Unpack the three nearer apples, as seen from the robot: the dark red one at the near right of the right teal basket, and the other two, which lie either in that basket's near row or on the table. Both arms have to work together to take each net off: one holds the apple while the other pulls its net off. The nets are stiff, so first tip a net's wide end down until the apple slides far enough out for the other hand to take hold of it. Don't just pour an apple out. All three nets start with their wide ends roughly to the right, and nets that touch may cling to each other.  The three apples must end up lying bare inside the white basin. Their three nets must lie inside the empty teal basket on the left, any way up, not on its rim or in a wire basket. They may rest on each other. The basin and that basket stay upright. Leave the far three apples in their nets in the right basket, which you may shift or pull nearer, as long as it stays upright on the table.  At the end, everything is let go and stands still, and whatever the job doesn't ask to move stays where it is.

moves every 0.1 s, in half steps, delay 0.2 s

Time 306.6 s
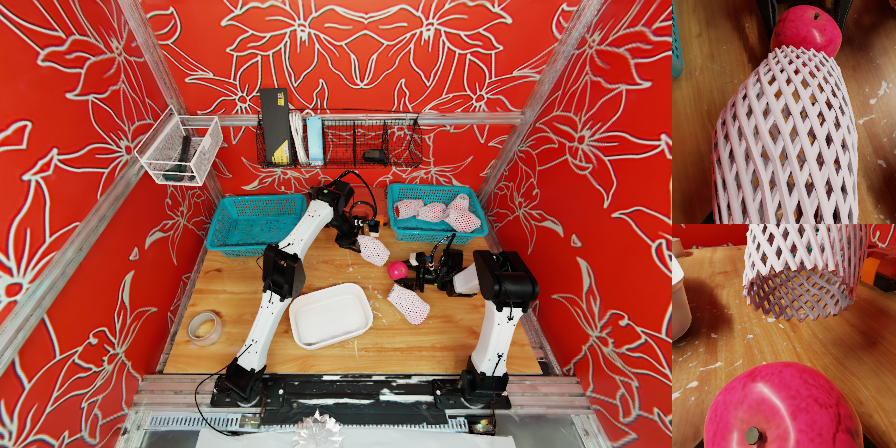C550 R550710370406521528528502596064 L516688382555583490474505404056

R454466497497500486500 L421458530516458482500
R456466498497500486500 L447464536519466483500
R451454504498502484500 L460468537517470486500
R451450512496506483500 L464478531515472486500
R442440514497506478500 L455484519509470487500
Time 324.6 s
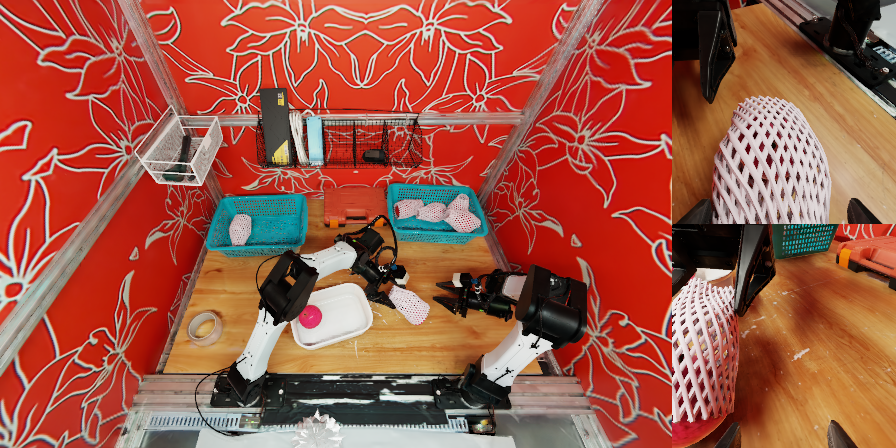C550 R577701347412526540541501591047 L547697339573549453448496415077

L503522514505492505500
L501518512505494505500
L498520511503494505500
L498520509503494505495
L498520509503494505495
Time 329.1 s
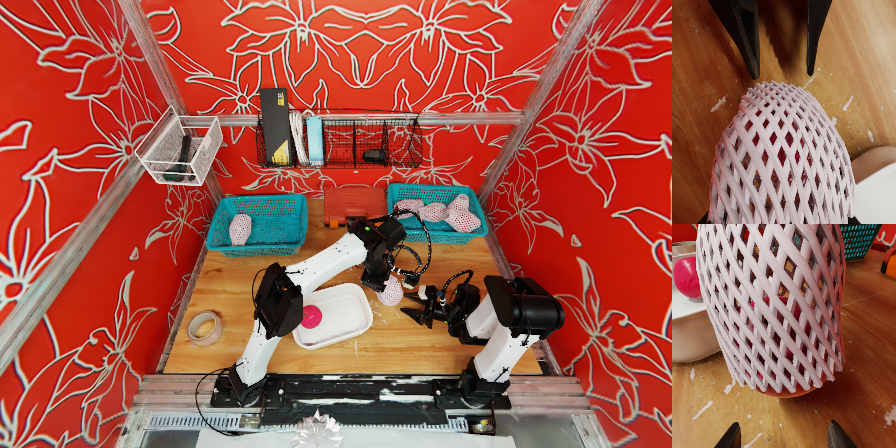C550 R551707341409521536538502593047 L533685346529596501459513410059

hold
hold
R498504500498500500540
R497508503498500500540
R493510506500500500531
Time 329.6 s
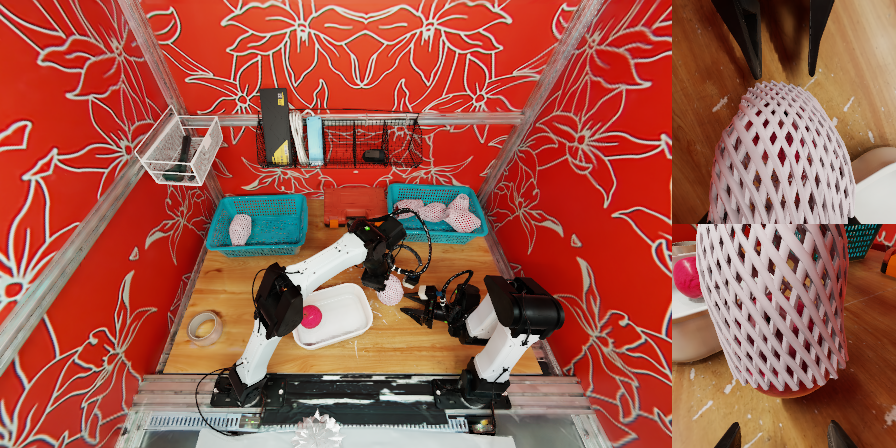C550 R551707341409521536538502593066 L533685346529596501459513410059

R492506510502500500512
R481500517504500499506
R475496523506502501500
R475496523506502501500
R479492524506504501500
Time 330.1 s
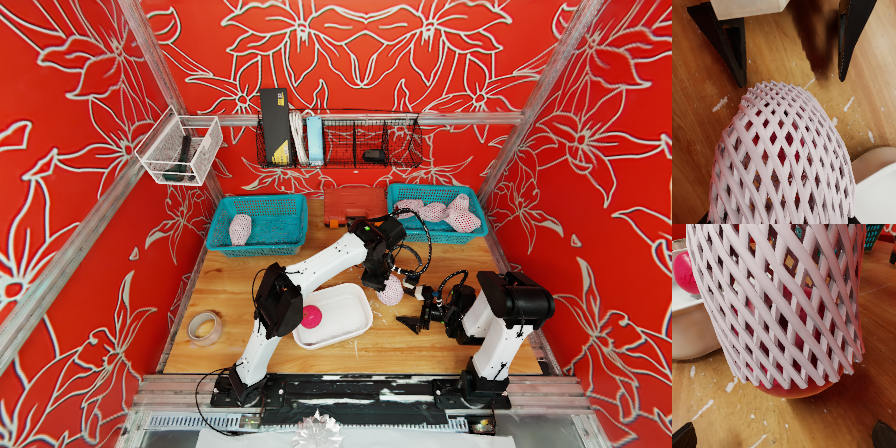C550 R548710341409522534536505593097 L533685346529596501459513410059

R483486525508504500500
R485488522506504501500
R486494518
R485496516
R485494516
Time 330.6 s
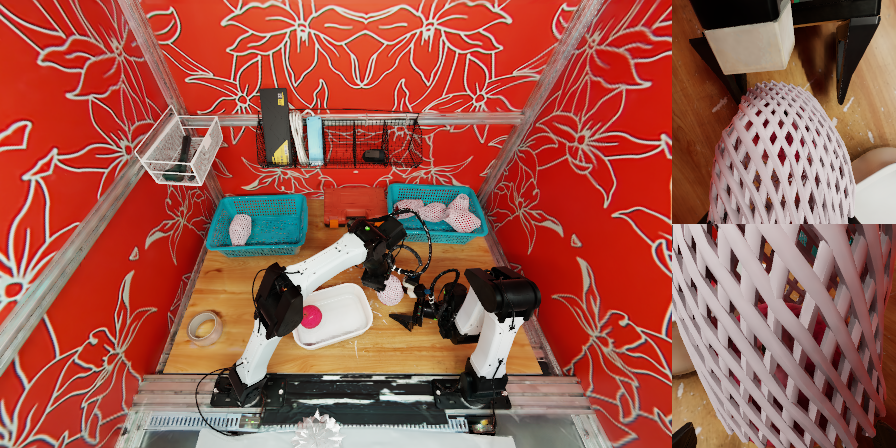C550 R544710343409522534536503593097 L533685346529596501459513410059

R489492515
R495494514504504501495
R500494510502504501495
R502494508502504501492
R502494508504502501492
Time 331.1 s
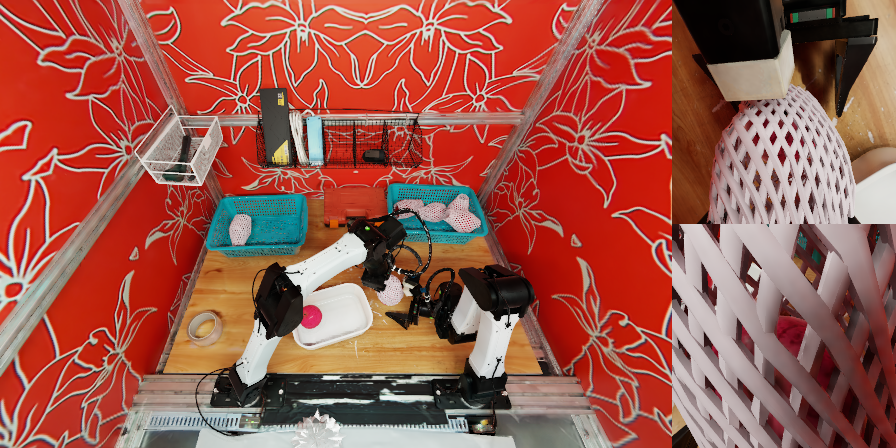C550 R541710344409522535536504593091 L533685346529596501459513410059

R501494506504502499492
R501496506502502500492
R501496504502502500492
R500496502502500500492
R500496502502500500492
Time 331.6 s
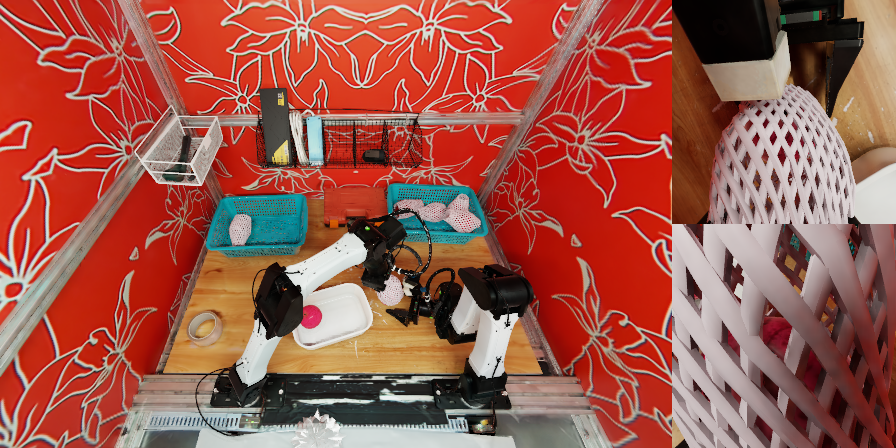C550 R542710345409522536537503593077 L533685346529596501459513410059

R500496502502500500492
R500496502502500500492
R500496500502500500492
R500498500502500500492
R500500500500500500492
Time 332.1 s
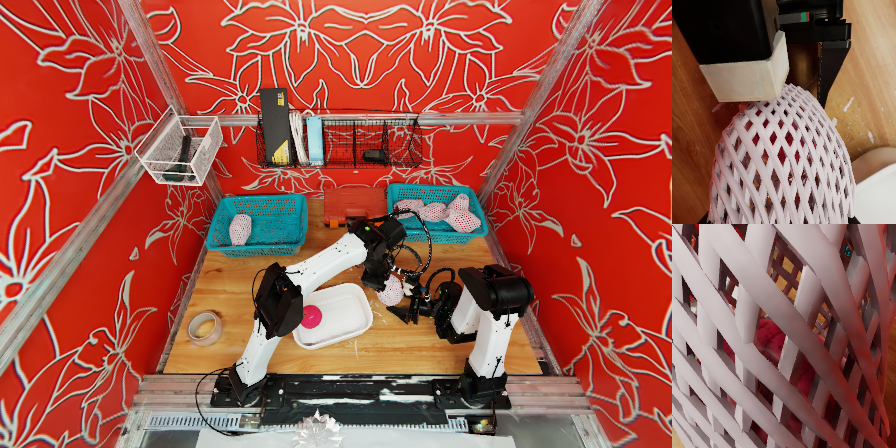C550 R542710345409522536537503593061 L534685346530596501459514410059

R500500500500500500492
R500500500500500500492 L497500497
R500500500500500500492 L497500495
R500500500500500500492 L496500493
R500500500500500500492 L496500493
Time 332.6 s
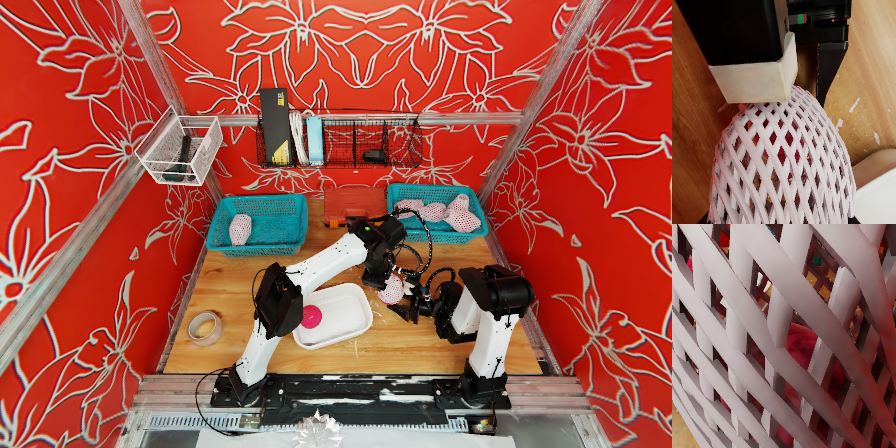C550 R542710345409522536537503593047 L534685347530595503460515410059

R500498500500500500492 L499500494
R500498502502500500492 L498500492
R499496502504500501492 L501498496
R499496502504500501492
R500496502504500501492 L504498499
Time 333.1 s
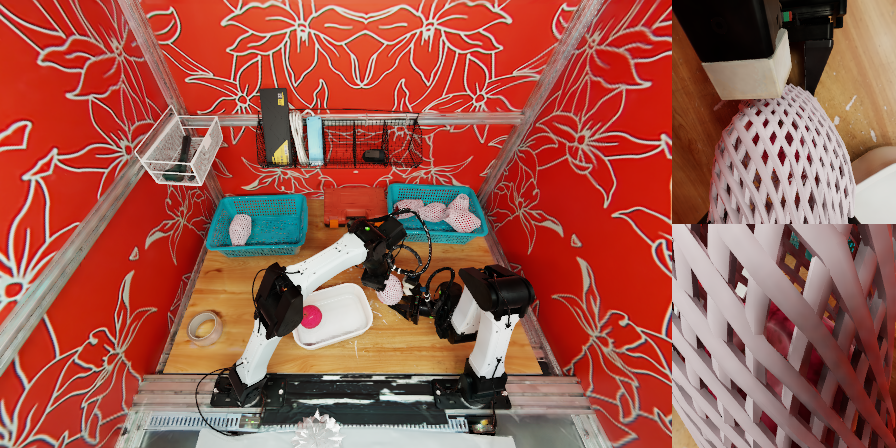C550 R542710345409523536538504593032 L533686347529596502460514410059

R499496502504500501492 L504498499
R499496502504500501492 L504498499
R500496502502500501492 L503498497
R500498502502500500492 L503498497
R500498500502500500492 L503500495
